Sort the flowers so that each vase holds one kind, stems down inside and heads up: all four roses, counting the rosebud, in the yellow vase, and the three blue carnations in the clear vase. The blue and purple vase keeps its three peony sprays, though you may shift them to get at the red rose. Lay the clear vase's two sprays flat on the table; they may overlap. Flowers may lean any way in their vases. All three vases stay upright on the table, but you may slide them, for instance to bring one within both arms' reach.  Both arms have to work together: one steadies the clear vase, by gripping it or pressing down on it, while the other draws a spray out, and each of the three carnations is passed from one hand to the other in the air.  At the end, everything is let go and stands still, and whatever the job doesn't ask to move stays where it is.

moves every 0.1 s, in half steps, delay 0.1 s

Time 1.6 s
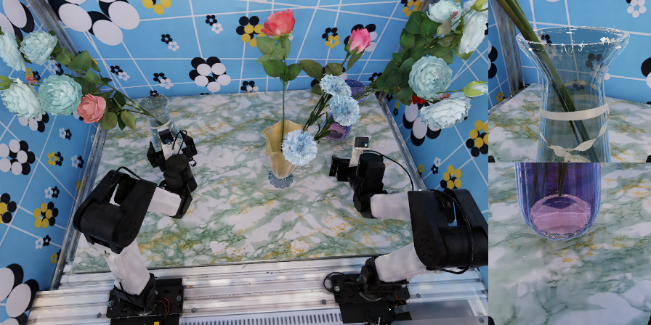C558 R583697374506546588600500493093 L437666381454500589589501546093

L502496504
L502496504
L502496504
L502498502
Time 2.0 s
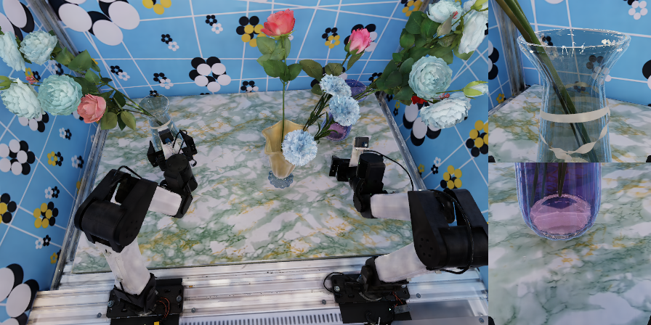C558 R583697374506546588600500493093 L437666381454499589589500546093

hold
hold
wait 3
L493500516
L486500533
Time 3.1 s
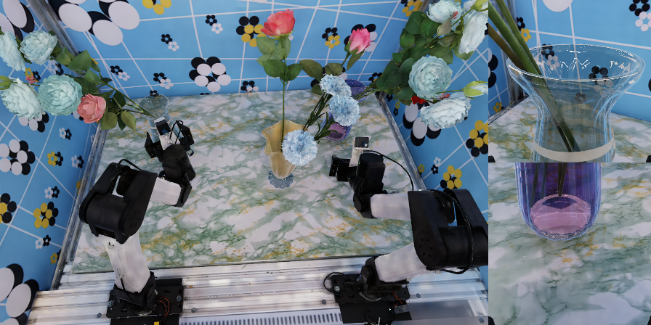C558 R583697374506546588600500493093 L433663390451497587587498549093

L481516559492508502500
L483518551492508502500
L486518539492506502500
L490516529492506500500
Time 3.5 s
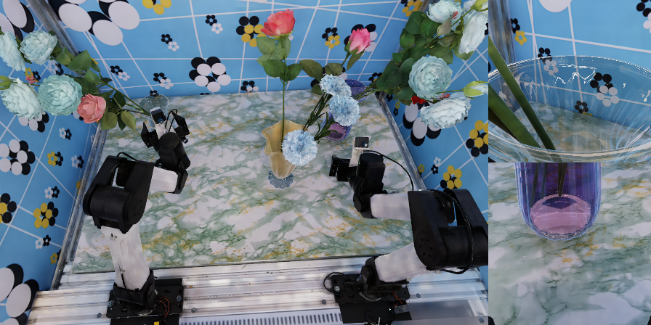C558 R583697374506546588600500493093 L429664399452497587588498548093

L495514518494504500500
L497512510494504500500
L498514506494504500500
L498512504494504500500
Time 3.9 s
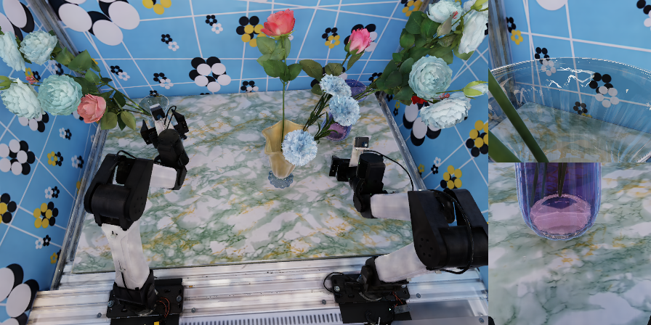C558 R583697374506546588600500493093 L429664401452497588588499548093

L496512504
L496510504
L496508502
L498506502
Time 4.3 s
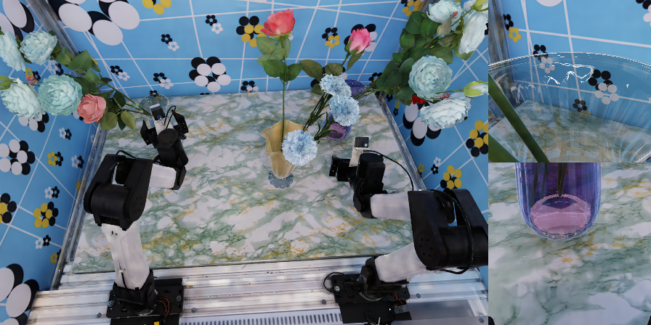C558 R583697374506546588600500493093 L428665401453499588588500547093

hold
hold
hold
hold
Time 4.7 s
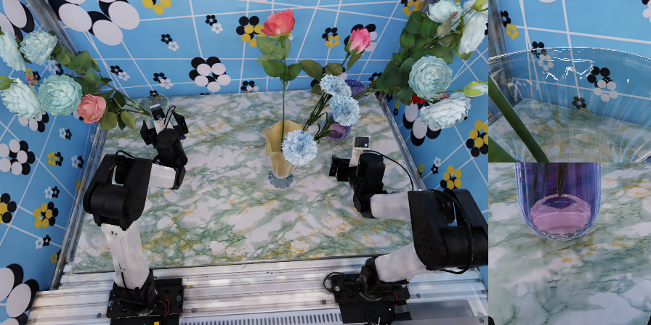C558 R583697374506546588600500493093 L428666402454500589589500546093

hold
R481500489502496500500 L500498500502498500466
R459500480506492502500 L500498500502498500466
R422496460512486503500 L500498500502498500482
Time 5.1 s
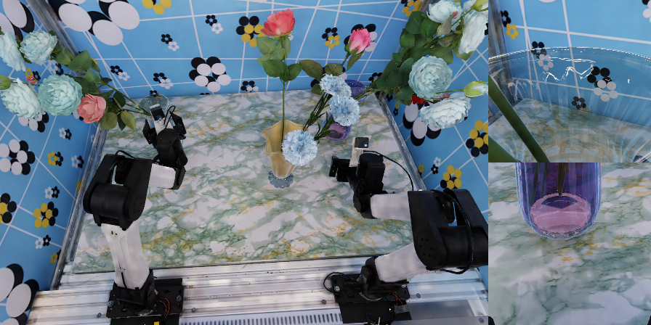C558 R582698373506547588600500494093 L428666402454500589589500546074

R393482450522482505500 L500498500502500500488
R373468443530482508500 L500498492502508500488
R369458442533484512500 L499496484502518502488
R371452447535486514500 L499496474502528502490
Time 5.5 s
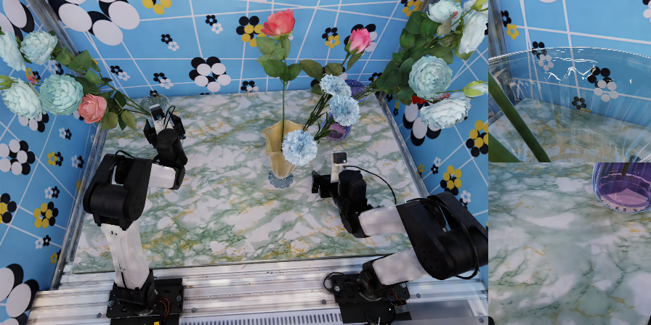C558 R562701362491545589599500510093 L428666402455500589589500545071

R377450451535488516500 L498496466500534502490
R380454459533490516500 L498498464498536502490
R382458461529490516500 L498498464496536502490
R381450473527490518500 L502498464498536502490
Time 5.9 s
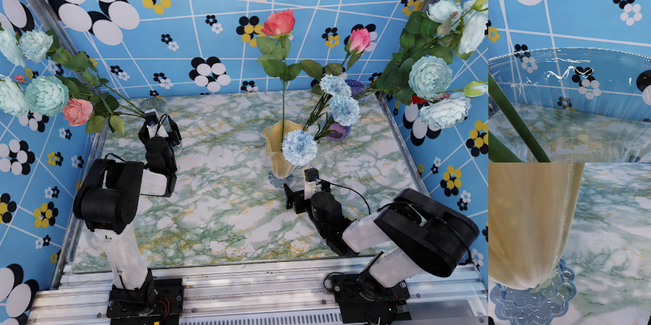C558 R537698352473533590596501528093 L428666398470498595595499530071

R375438485527490520500 L504498464498536502490
R374434499525488521500 L506498464498536502490
R378444501521486517500 L506498462498536502490
R371448509517480513500 L506498462498536502490
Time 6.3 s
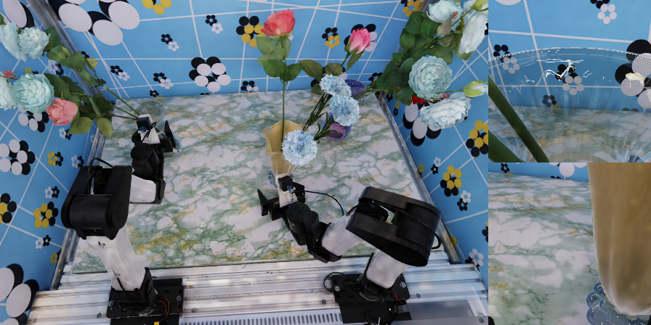C558 R515692348461522589592503540093 L427666393486499599599499514071

R357448512518474509500 L506498460498536502490
R345446519518466509500 L508498460498536502490
R339452521518460507500 L508498460498536502490
R338460527518454503500 L510498461498536502490
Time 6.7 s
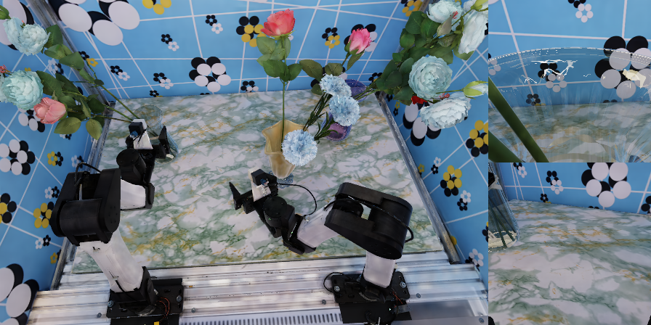C558 R492684352449510585586507551093 L426666389503499600600499497071

R336464531518450503500 L510498463500534502490
R348468535518450501500 L512498467500528502490
R360474538516452501500 L514498473500522502490
R388486532514458501500 L513498479498514502490
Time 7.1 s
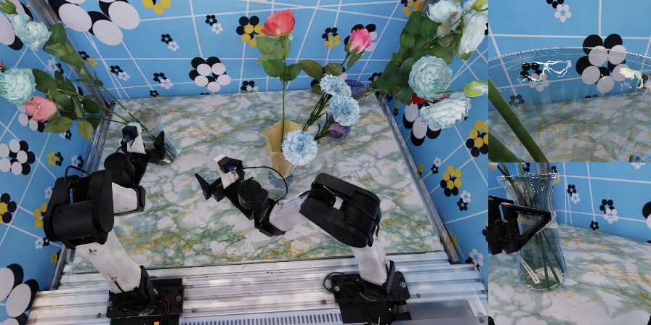C558 R468677357432500574573506568093 L426666386516499599599499484071

R404496525512462499500 L511498481498508500490
R433506512508470496500 L509496482
R452506507506478496500 L509496484
R472506500504486498500 L509496484
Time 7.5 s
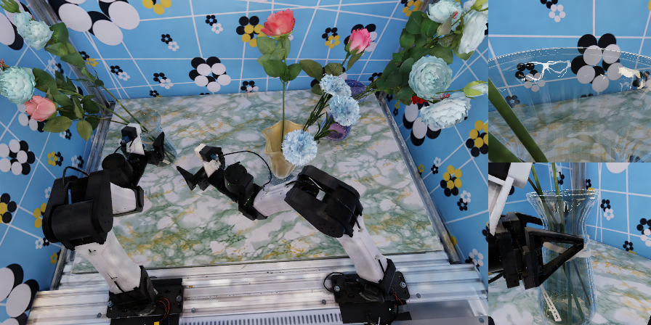C558 R452674363420494559559504581093 L426666385519499598598500481071

R482506499504490498500 L507496488
R490508501502494498500 L504496494
R494506504 L502496498
R496502506
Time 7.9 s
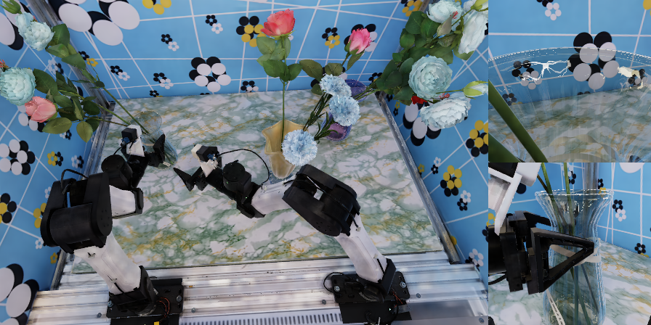C558 R450674362417494555555503583093 L427666383521500598598500479071

R496502506
R496502506
R496504504
R498504502
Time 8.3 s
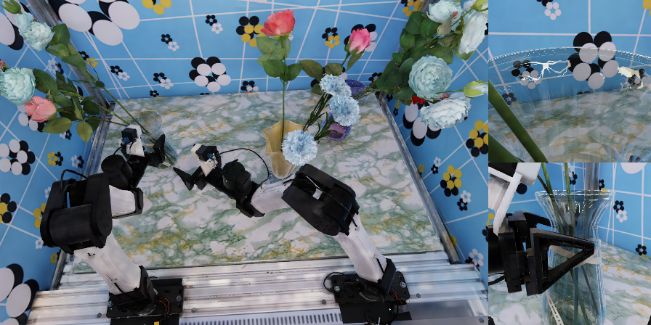C558 R449674363416493555555502584093 L427666383521500598598499479071

hold
hold
hold
hold
L500496500502500500521
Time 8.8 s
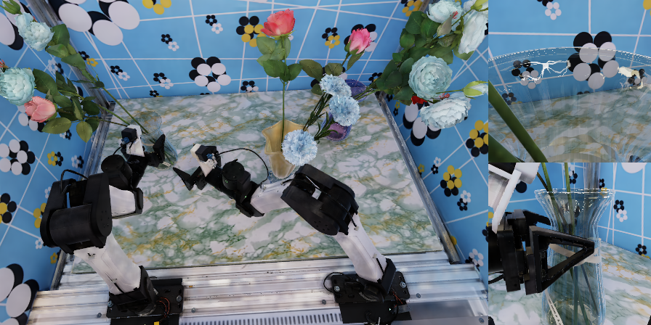C558 R449674363416493555555502584093 L427666383521500598598499479071

L500498500502500500521
L500498500502500502516
hold
hold
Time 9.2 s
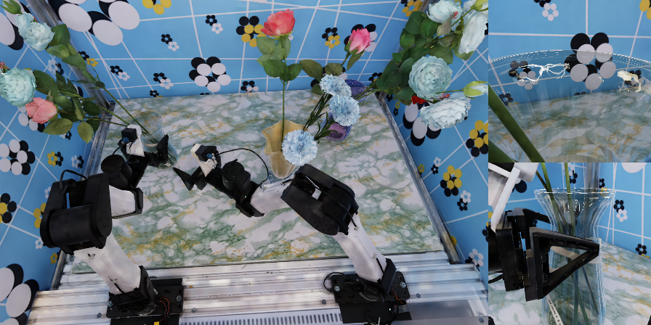C558 R449675363416493555555502584093 L427665383522500598598498478091

L496500502
L491500479
L484502457
L476502423
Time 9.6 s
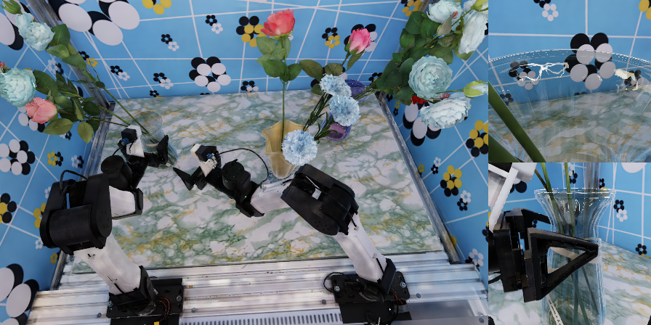C558 R449675363416494555555502584093 L427666381522500598598498478091

L472492402
R483498513 L469474382508490492500
R466496526 L469458372515482483500
R446494541 L477438403522468469500
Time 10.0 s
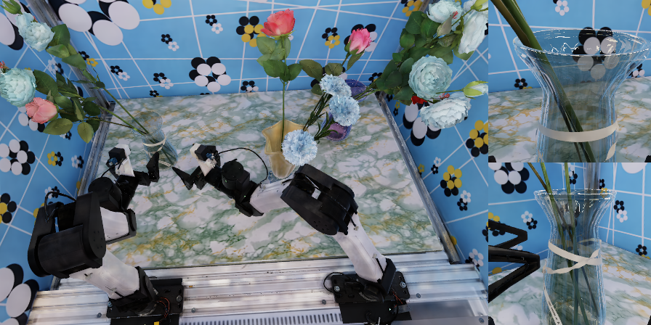C558 R448674364416493555555502584093 L421665364516500599599497484091

R437502549 L481424441526458457500
R435508550496500494500 L481422479527450449500
R437516549496500492500 L472432492523444445500
R441520545494500492500 L460448500519438441500
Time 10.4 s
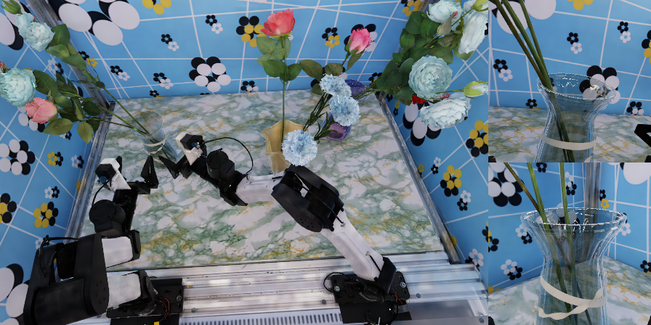C558 R437670372417490555555502584093 L423652353501483599598482496091

R444520541494500492500 L452460505513434441500
R450522535494500492500 L449462511511432443500
R454522531494500492500 L449456511513434445500
R464520526494500492500 L454466505511440453500
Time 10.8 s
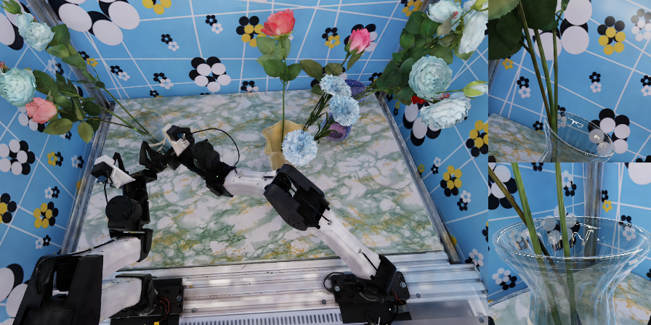C558 R427670379417490555555502584093 L422642354473475593589456514091

R471520520496500492500 L458478504506446458500
R477520517496500494500 L464496502500458470500
R479518515496500494500 L474506505495468478500
R483518513496500494500 L480516505491478487500
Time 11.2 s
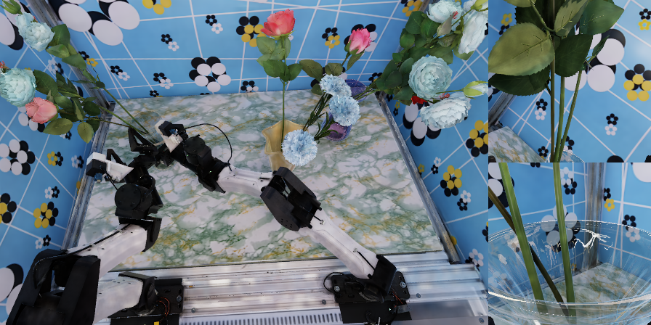C558 R422671382417491555555502584093 L418635353449475582574438527091

R487516511 L489518509490486493500
R492514508 L495518512490492497500
R494514508 L499516514490496499500
R496512506 L501512514492498500500
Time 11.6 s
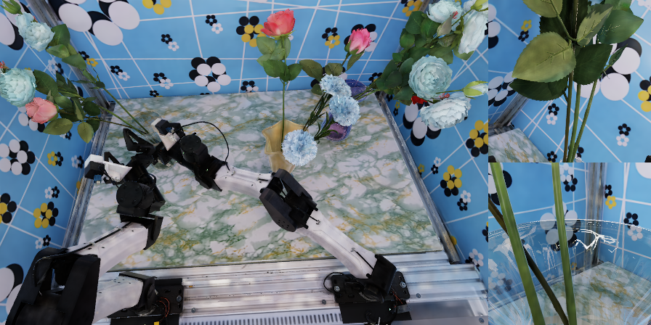C558 R420671384417493555555502584093 L416635353442478578569435532091

R498512504 L503512514492498500500
R500510502 L503510512492498500500
R500508502 L502510508
R500508502 L500506502
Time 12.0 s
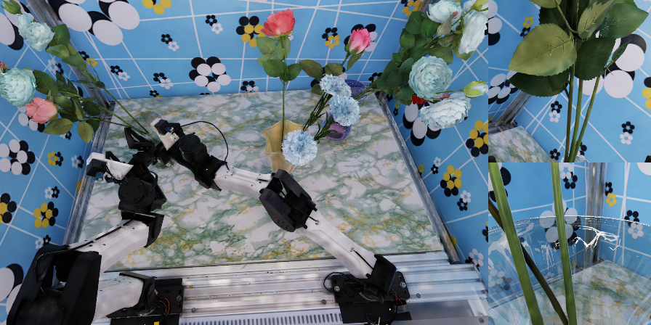C558 R420672384417494555555502583093 L416636354441480578568436535091

R500506502
R500506502
hold
hold
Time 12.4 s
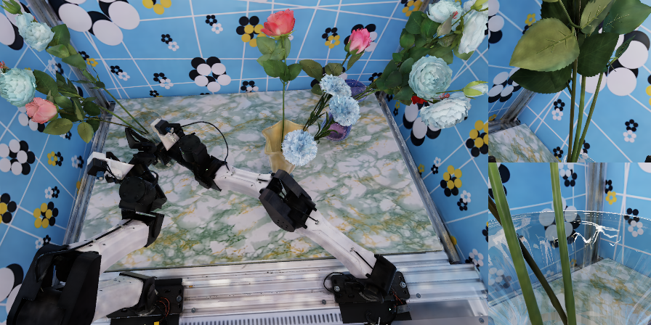C558 R420673384417494555555502583093 L416637354441481579568436536091

hold
hold
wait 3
R500500500500500502466 L500498500502502500460
R500500500500500502466 L500498500502502500460
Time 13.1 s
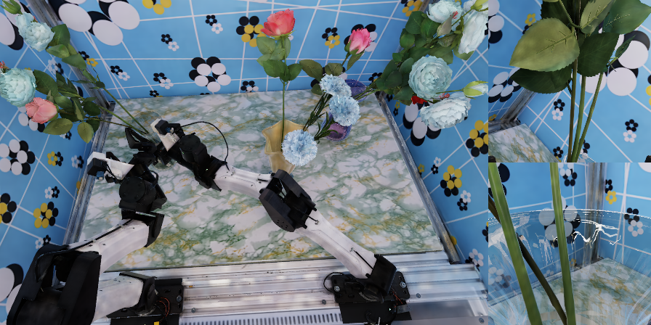C558 R420673384417494555555501583085 L416637354441481579568436536082

R500498500500500502482 L500498500502502500460
R500498500500500502488 L500498500502502500475
R500500500500500502488 L502498500502502500484
R500500500500500502488
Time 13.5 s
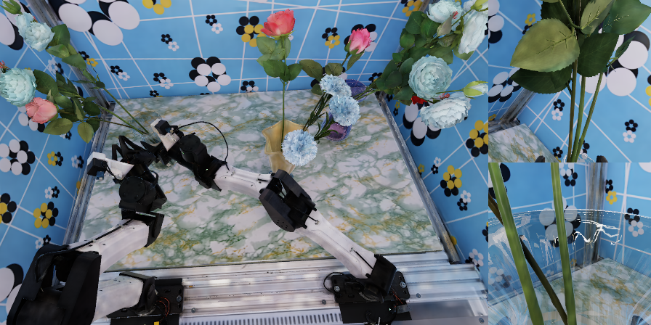C558 R420673384417494555555501584072 L416637354441481579568436536030

hold
hold
hold
hold
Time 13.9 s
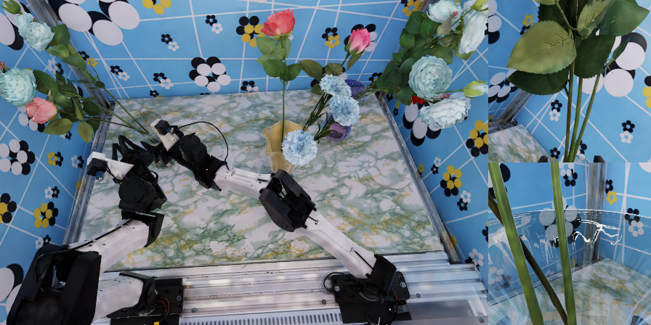C558 R420673384417494555555501584072 L416636354442480579568436535028

L500504500
L487498517498498502500
L474494535
L459484558
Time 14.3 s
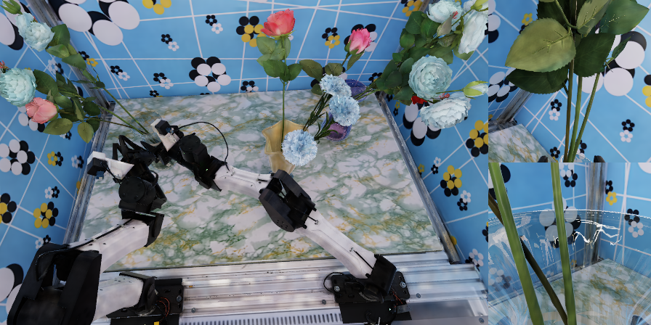C558 R420673384417494555555501584072 L415637355442481579569436535028

L454472571500500502500
L462474570
L470484562498506502500
L481492547496506502500
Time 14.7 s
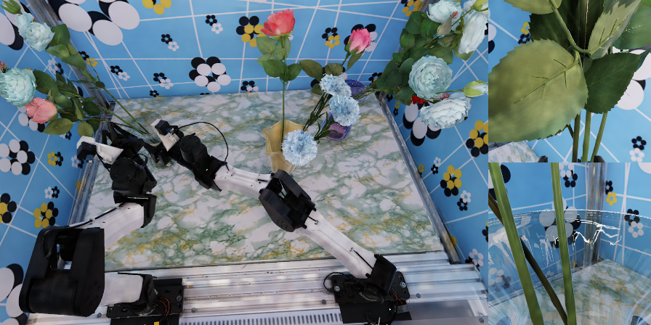C558 R420673384417494555555501584072 L407634365440479577568436536028

L486494535496504502500
L493494522
L497494514
L498496508
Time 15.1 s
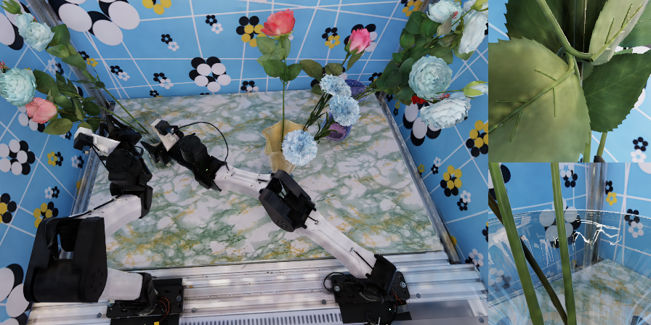C558 R420673384417494555555501584072 L406633369442480579569437535028

L496496508
L496496506
L496496506
L496496504
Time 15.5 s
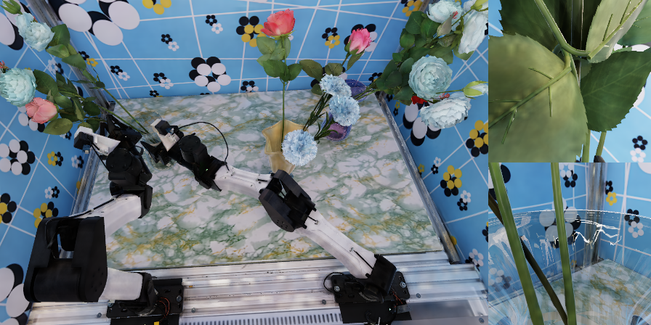C558 R420673384417494555555501584072 L406633370442480579570438535028

L498498504
hold
hold
hold
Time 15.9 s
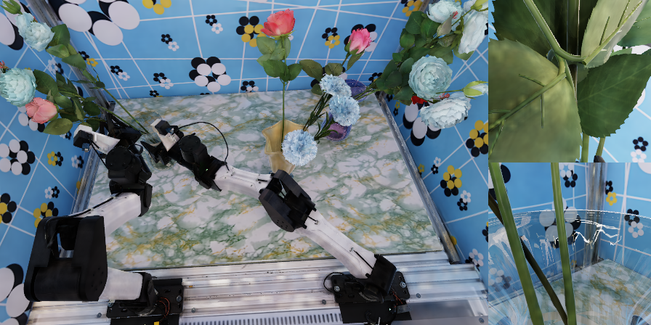C558 R420673384417494555555501584072 L405633370442480579570438536028

hold
hold
L498498498500500500472
L498498498500500500472
L498498498500500500489
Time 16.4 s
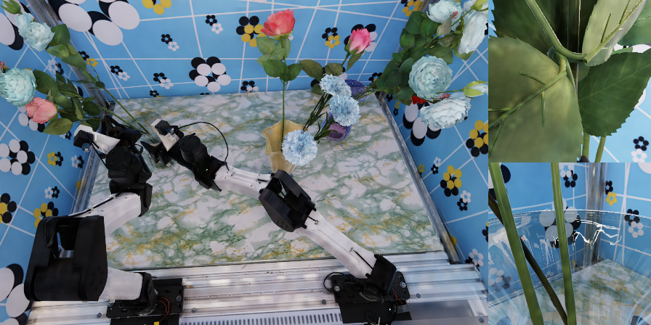C558 R420673384417494555555501584072 L405633370442481579569438536007

L500496498
L502496498
L502496498
L502496498
L502496498
L510480497502502506497
L518464493501504514497
L527446489501504522497
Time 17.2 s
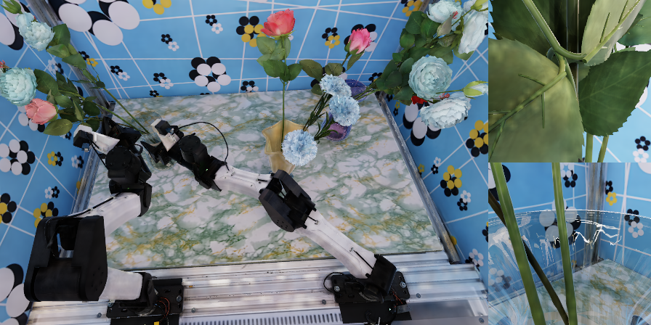C558 R420673384417494555555501584072 L405633370442481579570438537004

L533432488500506528497
L543416488498510536497
L549404489498512540497
L567382488495518546497
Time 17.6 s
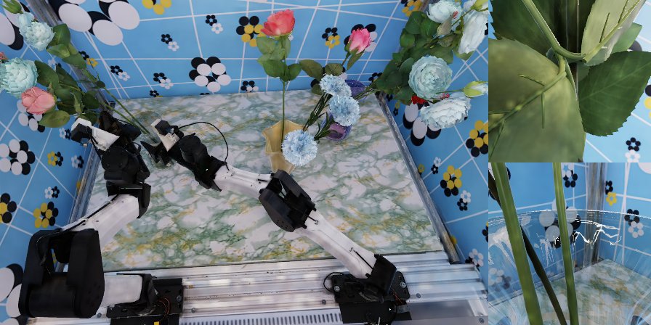C558 R420673384417494555555501584072 L409624368446474580577447535004

L581368487495522552497
L595362489491528552497
L599368494489530549497
L604382502486532543497
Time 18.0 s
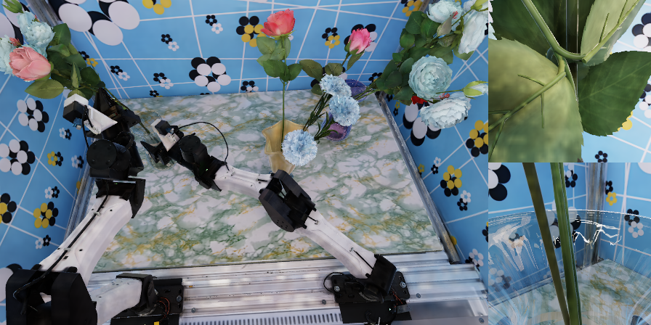C558 R420673384417494555555501584072 L420600365462461584590464525004

L606396508484534539497
L599416514482534533497
L589430515482530529497
L575456518483526521497
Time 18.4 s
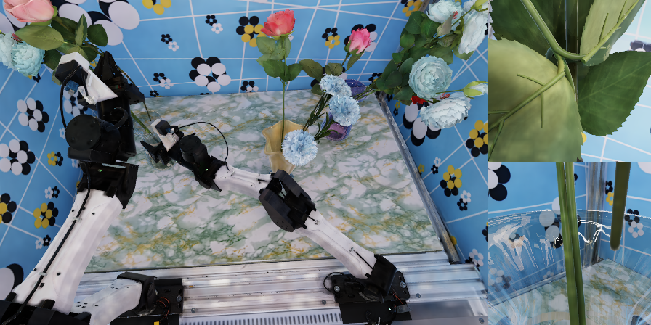C558 R420673384417494555555501584072 L435577363483457589597479509004

L567476522483524515497
L572502532480526499497
L582512535479530483497
L604508536480540465497
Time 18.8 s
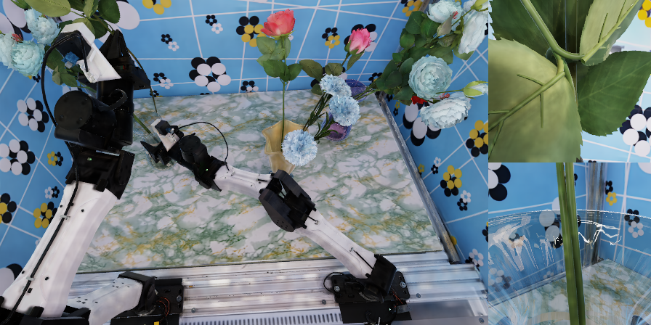C558 R420673384417494555555501584072 L445569364496460592598482497004

L614500533479546453497
L620494531477548445497
L621494529475550439497
L615506529475548443497
